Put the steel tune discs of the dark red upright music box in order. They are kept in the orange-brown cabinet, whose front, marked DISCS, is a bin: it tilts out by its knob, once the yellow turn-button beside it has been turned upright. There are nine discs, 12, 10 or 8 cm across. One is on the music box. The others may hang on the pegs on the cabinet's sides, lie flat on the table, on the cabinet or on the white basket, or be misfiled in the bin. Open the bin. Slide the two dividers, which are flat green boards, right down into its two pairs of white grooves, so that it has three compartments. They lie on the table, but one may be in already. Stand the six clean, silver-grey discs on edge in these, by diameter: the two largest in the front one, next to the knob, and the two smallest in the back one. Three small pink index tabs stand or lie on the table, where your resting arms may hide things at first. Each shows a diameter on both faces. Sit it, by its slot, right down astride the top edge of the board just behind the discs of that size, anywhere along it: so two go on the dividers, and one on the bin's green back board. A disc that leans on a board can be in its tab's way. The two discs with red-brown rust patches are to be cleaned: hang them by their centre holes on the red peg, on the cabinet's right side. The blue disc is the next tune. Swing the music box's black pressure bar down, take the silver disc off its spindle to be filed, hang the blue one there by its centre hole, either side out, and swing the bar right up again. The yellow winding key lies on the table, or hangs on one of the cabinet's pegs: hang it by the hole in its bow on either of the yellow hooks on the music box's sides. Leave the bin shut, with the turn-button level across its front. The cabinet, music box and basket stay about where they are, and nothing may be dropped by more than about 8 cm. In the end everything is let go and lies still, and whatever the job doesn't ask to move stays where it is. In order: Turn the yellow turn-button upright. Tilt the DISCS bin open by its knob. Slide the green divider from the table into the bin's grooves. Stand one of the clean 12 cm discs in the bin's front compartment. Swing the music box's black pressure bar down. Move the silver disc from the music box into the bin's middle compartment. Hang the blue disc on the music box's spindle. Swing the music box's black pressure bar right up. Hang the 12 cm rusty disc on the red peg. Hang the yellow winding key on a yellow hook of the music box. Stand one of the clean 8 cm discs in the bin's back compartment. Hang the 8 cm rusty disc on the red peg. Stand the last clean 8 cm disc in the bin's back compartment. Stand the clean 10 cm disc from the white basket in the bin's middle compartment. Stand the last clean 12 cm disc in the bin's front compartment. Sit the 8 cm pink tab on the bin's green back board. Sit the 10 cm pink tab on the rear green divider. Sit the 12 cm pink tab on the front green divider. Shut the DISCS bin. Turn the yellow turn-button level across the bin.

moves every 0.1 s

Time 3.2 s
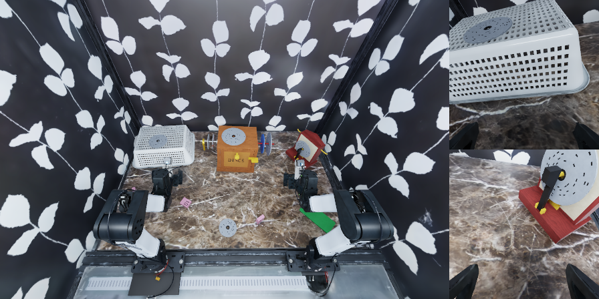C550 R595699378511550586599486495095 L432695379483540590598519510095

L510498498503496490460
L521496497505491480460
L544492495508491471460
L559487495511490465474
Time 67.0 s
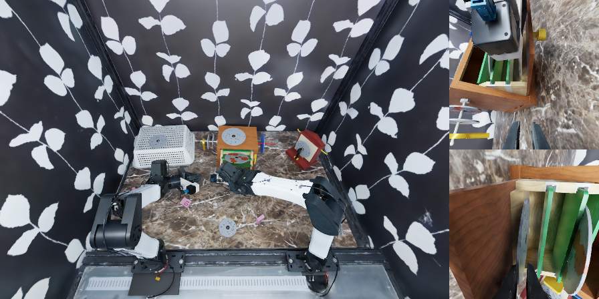C550 R518685367507570571502429570012 L476684361586532539496581442014

R500458470504504505500
R517452486508515512500
R534451501510524518500
R551459517512534521500
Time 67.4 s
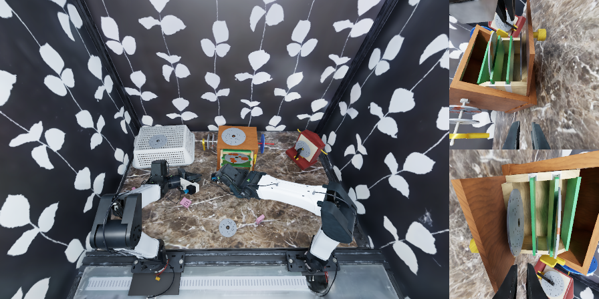C550 R521675363508567574517426565012 L476684361586532539496581442014

R561467525512539523500
R562478526512541523500
R559486523512541523500
R555490519512541523500
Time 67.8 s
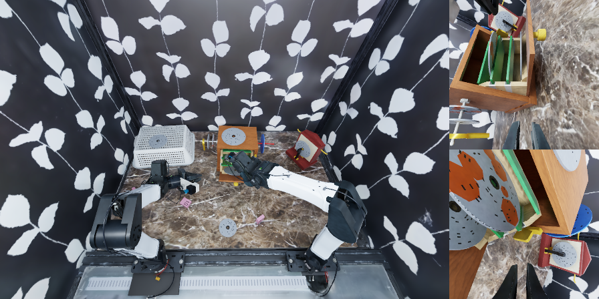C550 R539670373524563574555429543012 L476684361586532539496581442014

R553491518512541523500
R551492519512541523500
R549492521513541523500
R547493522513541523500
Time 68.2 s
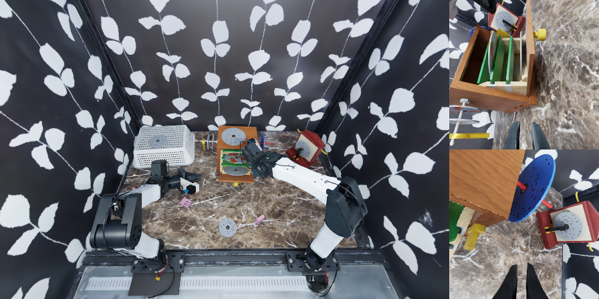C550 R555670380539564567581442508012 L476684361586532539496581442014

R547494520513541523500
R546495520512541522500
R546496520512540522500
R546499520511540523500
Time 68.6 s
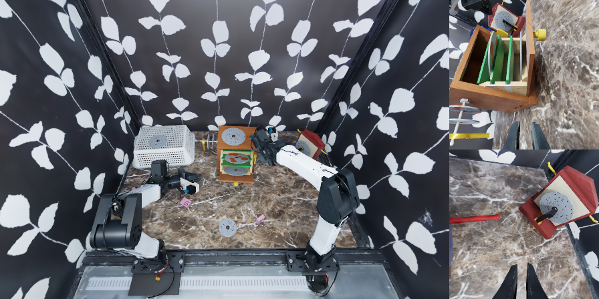C550 R570670388550566556587462467012 L476684361586532539496581442013

R546503519511540523500
R547506520510539523500
R547510521510538523500
R545513519508534520500
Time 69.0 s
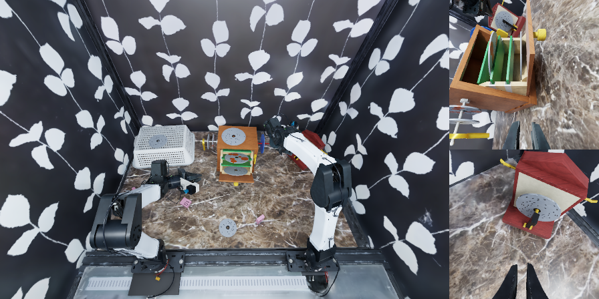C550 R586672398554572542571487431012 L476684361586532539496581442013

R542514518507531518500
R532512513505524514500
R524509510504518511500
R511505502502510507500
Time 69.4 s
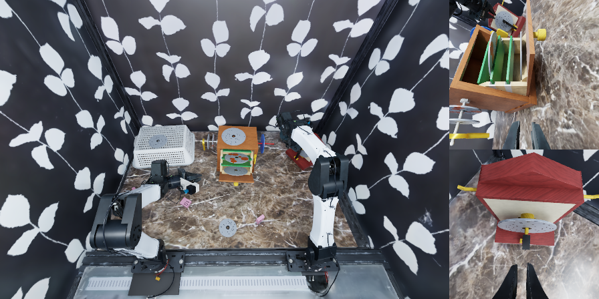C550 R598676404554577534553500415012 L476684361586532539496581442013

R503501499500505504500
R498499497
R498498497
R498498497
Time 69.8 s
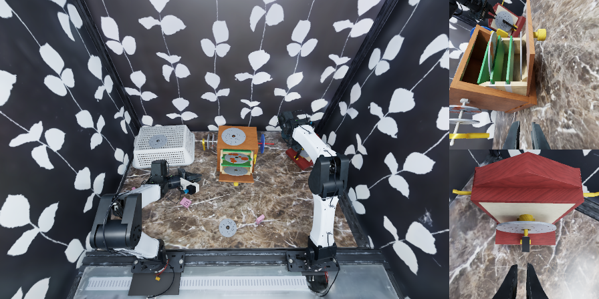C550 R599677404553578533550502414012 L476684361586532539496581442013

R499499497
R499499498
hold
hold
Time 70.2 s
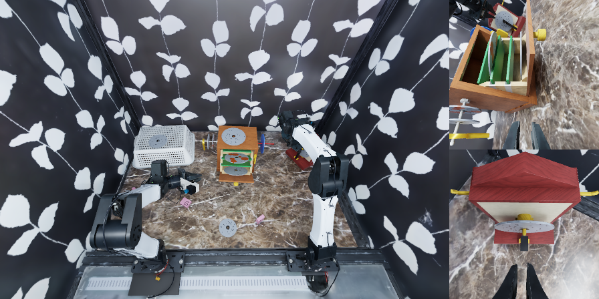C550 R599676403553579531550501413012 L476684361586532539496581442013

hold
hold
hold
hold
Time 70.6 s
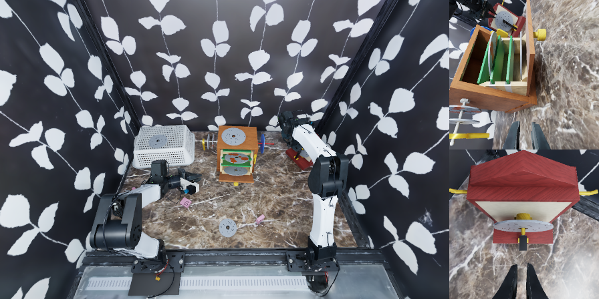C550 R599676403553579531550501413012 L476684361586532539496581442013

R503505506503500499510
R506510511504499498510
R512521511503499498506
R516531509501499497500
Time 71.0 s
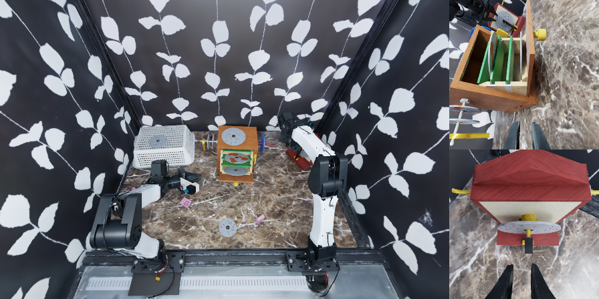C550 R599680405553578533550503413021 L476684361586532539496581442013

R520532508500500497500
R521528509
R517520508
R514515506500499498500
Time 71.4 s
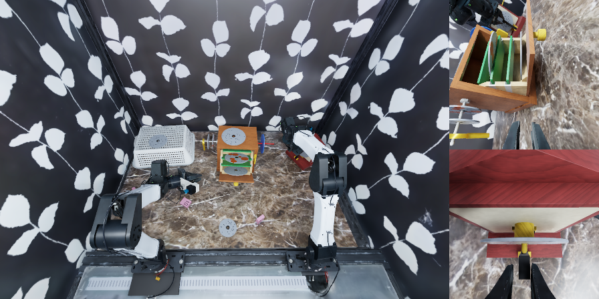C550 R605688407554578532549503413021 L476684361586532539496581442013

R509510504
R505507503
R503506501
R503505500
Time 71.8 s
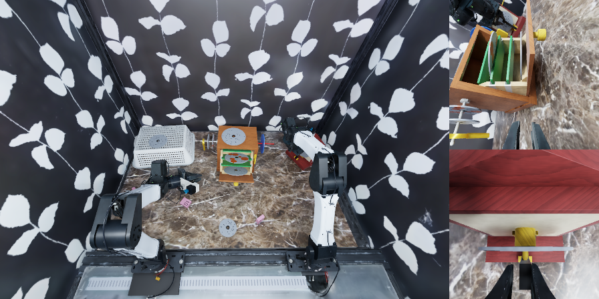C550 R606689408554577533549503413021 L476684361586532539496581442013

R503504500
R503504499
R503504499
R502503499
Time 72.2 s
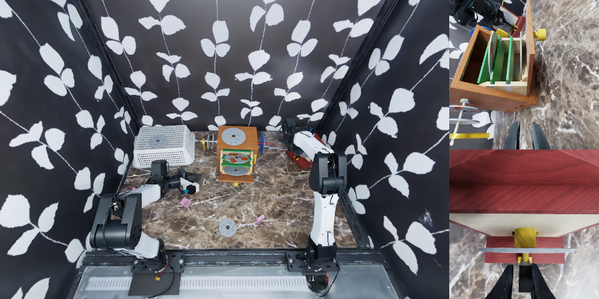C550 R606689408554577533550502413021 L476684361586532539496581442013

R502501499
hold
hold
R500499499500500500495
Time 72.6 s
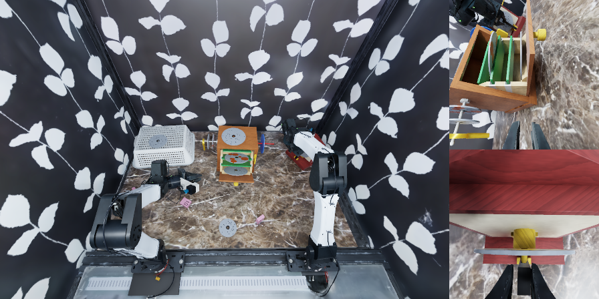C550 R606690408554577533550501413021 L476684361586532539496581442013

R500499500500500500495
R500499500500500500495
R500499500500500500495
R500499500500500500495
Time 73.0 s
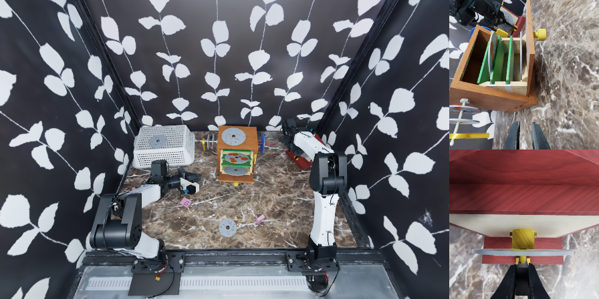C550 R606690407555577532550501413015 L476684361586532539496581442013

R499498501501500500495
R499498501501500500495
R499498502501500500495
R499498502501500500495
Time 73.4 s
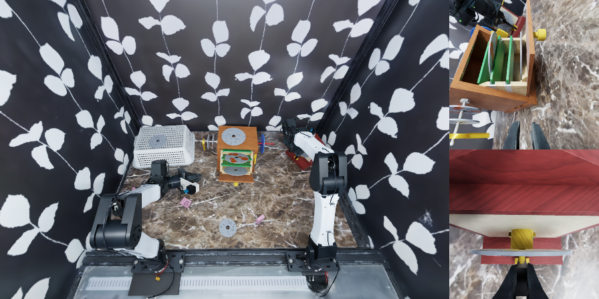C550 R607690407555577532550500413012 L476684361586532539496581442013

R499498502501500500508
R499499501
R499499501
R500498501
hold
hold
hold
hold
R500499501
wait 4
R494501497500500502500
R489504494498501505500
R481507491497501508500
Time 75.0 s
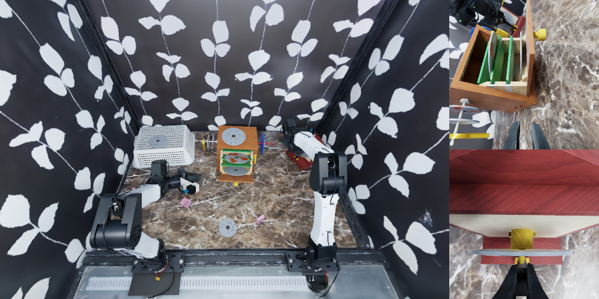C550 R607690407555577532550501413012 L476684361586532539496581442013

R474510488496501511500
R467515486496499514500
R461520485496498516500
R456526483496496519500
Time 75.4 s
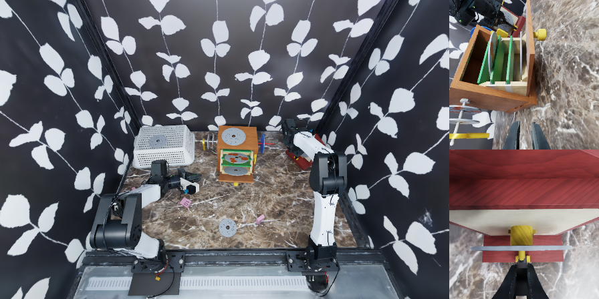C550 R605691406554578532548503412013 L476684361586532539496581442013

R452533480495494523500
R453539480494493524500
R457543482494493524500
R461544483493493524500
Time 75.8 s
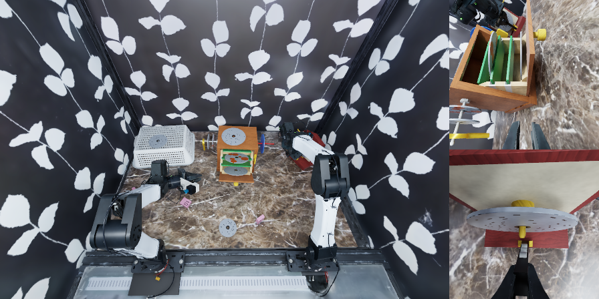C550 R601693404548580536550508414014 L476684361586532539496581442013

R461548483492493524508
R462552482490493524500
R464556481488493524500
R467553482488494522500
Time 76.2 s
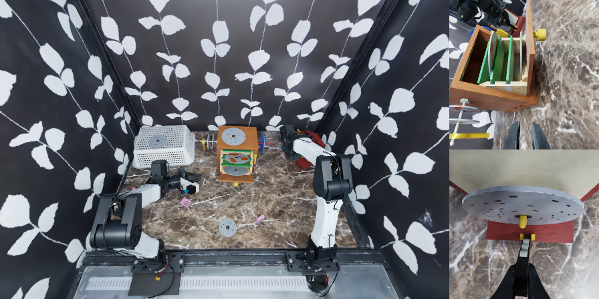C550 R599695403543581539552513416015 L476684361586532539496581442013

R469550483488495521508
R470550484487495520500
R471549484488496520500
R476542487489497516500
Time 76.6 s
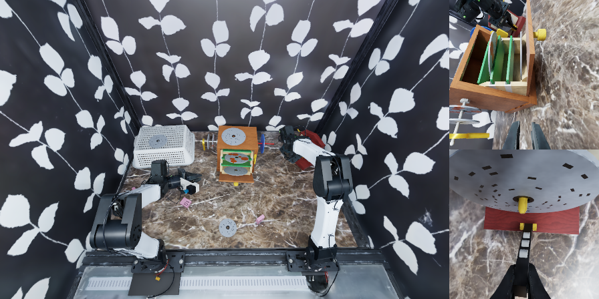C550 R595698401536586537553514416015 L476684361586532539496581442013

R479538488490497514500
R483532490492497511500
R487524492494498508500
R490516494495498506500
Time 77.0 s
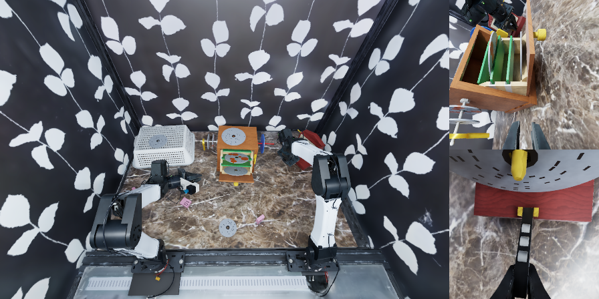C550 R592704400530589534553513417015 L476684361586532539496581442013

R492513495496499506500
R493513495496499505500
R494509495497499504500
R496502497498499503500
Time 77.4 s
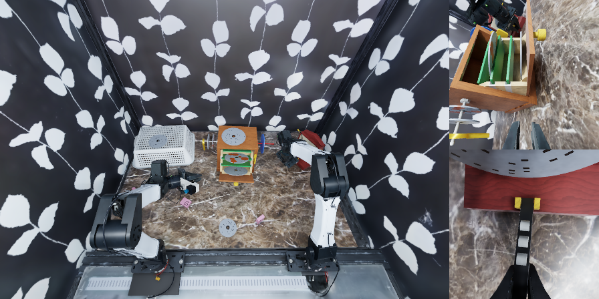C550 R591708399527591531553513416015 L476684361586532539496581442013

R498498497
R498498497
R498498497
R498498498
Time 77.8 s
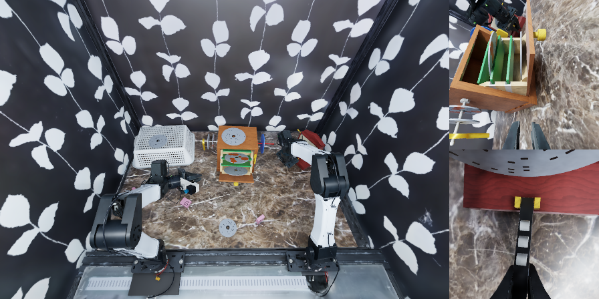C550 R591708399526591531553513416015 L476684361586532539496581442013

R498497498
R499497499
R498497499
R499497499
R499497499
R499497499
R499497498500500500514
R499498497499500499512
R501491496500501497507
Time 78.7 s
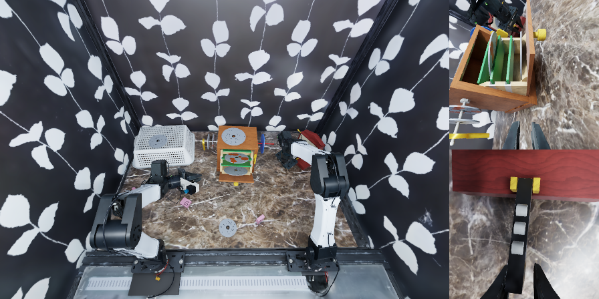C550 R588710396520594527554512417027 L476684361586532540496581442013

R505482499502502494500
R504470502505499493500
R503459506508495492500
R507447511512487491500
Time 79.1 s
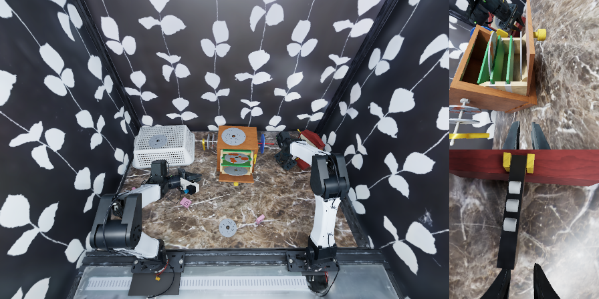C550 R585707393517596524556510418027 L476684361586532540496581442013

R513442513514479490500
R522443512514471489500
R528447510514465488500
R535450511515461487500
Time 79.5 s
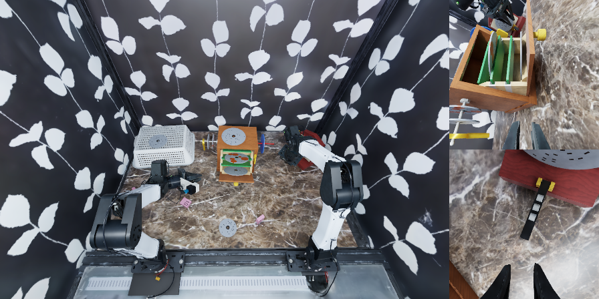C550 R587693393508593535577516438027 L476684361586532540496581442013

R538450512516457486500
R536452513518454486500
R534455512519453485500
R532462510519452485500
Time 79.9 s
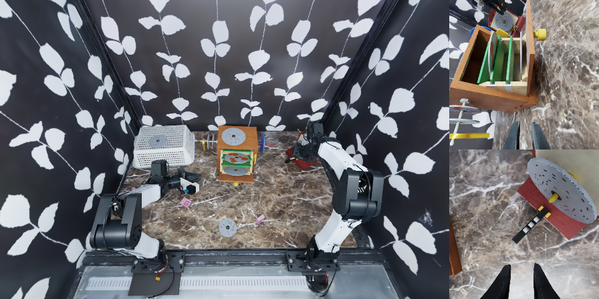C550 R596683393493589546595519477027 L476684361586532540496581442013

R531466509519452485500
R532472509519453485500
R533474509519455485500
R533477511518460486500
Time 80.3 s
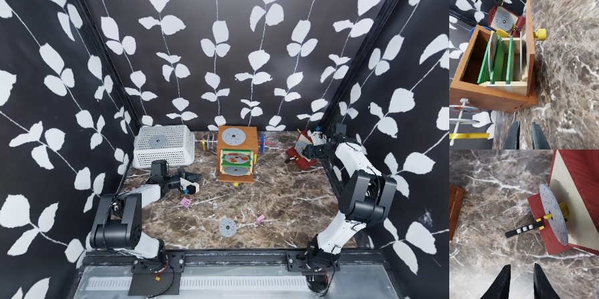C550 R605676392475582551597516521027 L476684361586532540496581442013

R531484512516465487500
R527494511512473488500
R524499509509480489500
R518498508507488490500
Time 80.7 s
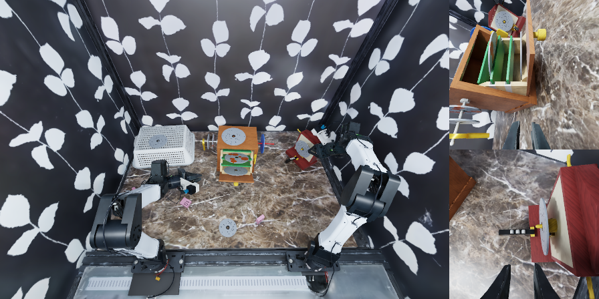C550 R610674394465578551588510546027 L476684361586532540496581442013

R515497508506493491500
R514497508505497492500
R515498508505499492500
R517499509504501492500
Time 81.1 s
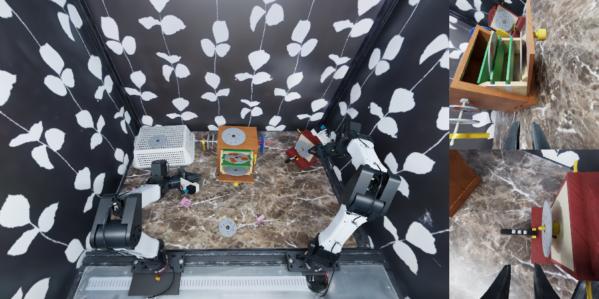C550 R610673394462578550586509551027 L476684361586532540496581442013

R517499509504502492500
R516499509504502493500
R514500507503502494500
R510500505502502495500
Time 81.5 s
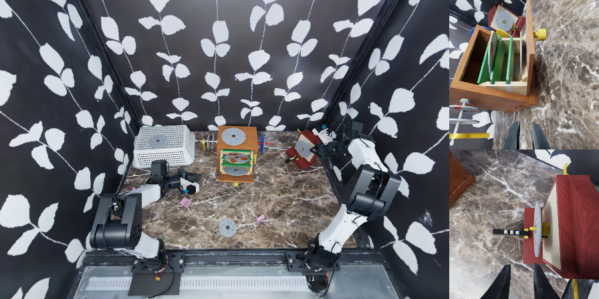C550 R613673395466578553586503550027 L476684361586532540496581442013

R506500503501501497500
R502500501
hold
hold
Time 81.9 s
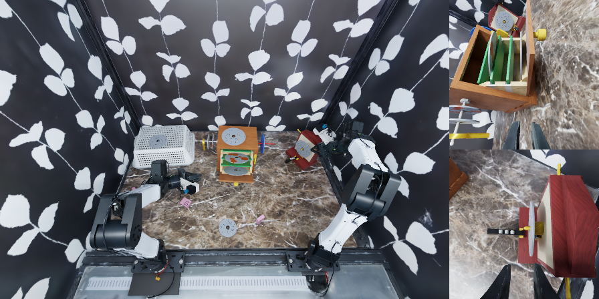C550 R614673396468578554587501550027 L476684361586532540496581442013

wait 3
R501502504500500501491
R503504508500501500491
R504508514500501500495
R505511517
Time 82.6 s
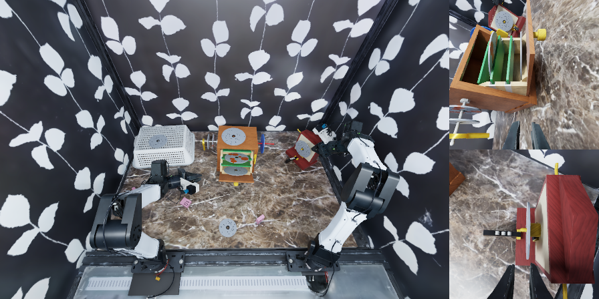C550 R615675399469578554587501550019 L476684361586532540496581442013

R501512516
R498513514
R495512513
R492512513
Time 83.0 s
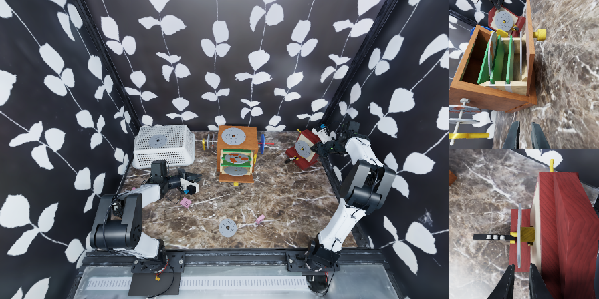C550 R616679402469578554587501549018 L476684361586532540496581442013

R490515513
R491517513500501501500
R495514509
R497512507
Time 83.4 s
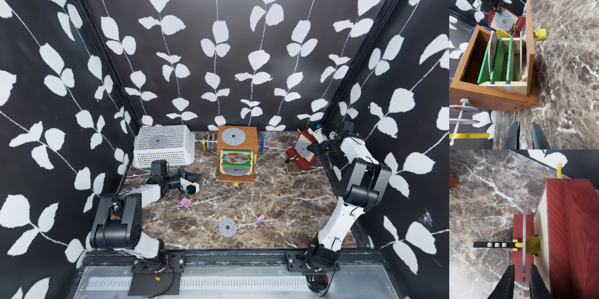C550 R613681405468578554587502550018 L476684361586532540496581442013

R500510504
R500510504
R500510504
R500510504
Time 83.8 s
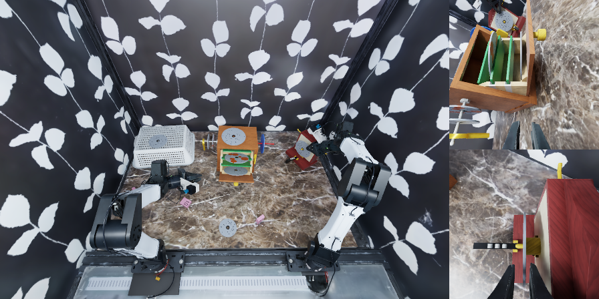C550 R613682405468578554587502550018 L476684361586532540496581442013

R501509503
R502506502
R503504501
R502500501
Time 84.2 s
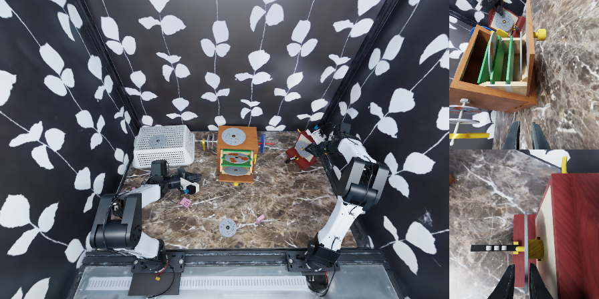C550 R612684405468578553587502549018 L476684361586532540496581442013

R501498501
R501497501
R501497501
R501497501
R501498501
R501497501
R501498501
R501498501
R501498501
R501498501500500499482
R501498501500500499482
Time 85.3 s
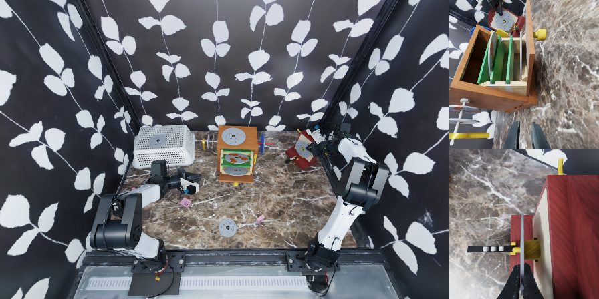C550 R613684406469578554587500549005 L476684361586532540496581442013

R498498498499499501494
R497499497
R497499498
R497499498
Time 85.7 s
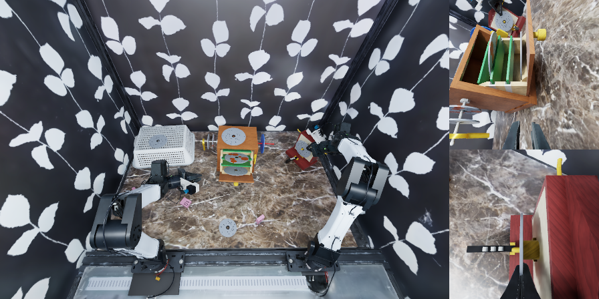C550 R613684406469578554587500549003 L476684361586532540496581442013

R498499498
R498499498
R495498497500500501498
R492497495
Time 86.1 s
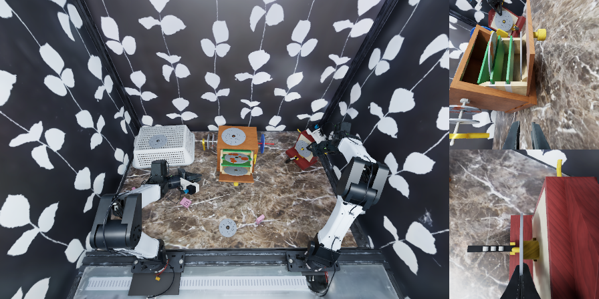C550 R613684406469578554587500549003 L476684361586532540496581442013

R487498492
R485498489
R477497483499500499498
R470497477498499498498
